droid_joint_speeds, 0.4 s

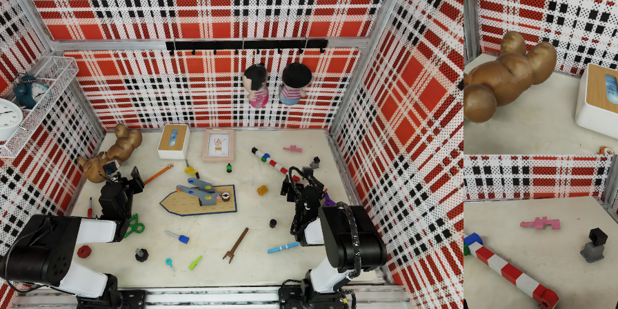R joints 2 91 15 64 9 0, 379 -322 116, 97 -13 -22, -13 -99 2, 94. L joints -5 87 20 58 -17 -12, 396 316 150, 96 20 -17, 23 -96 16, 59. Camera -133 -64 879, 64 0 -77, -1 -100 -1

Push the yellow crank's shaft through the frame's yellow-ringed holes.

[0.00, 0.00, 0.00, 0.00, 0.00, 0.00, 0.00, -0.38, 0.42, 1.27, -1.81, 0.10, -0.55, 0.38]
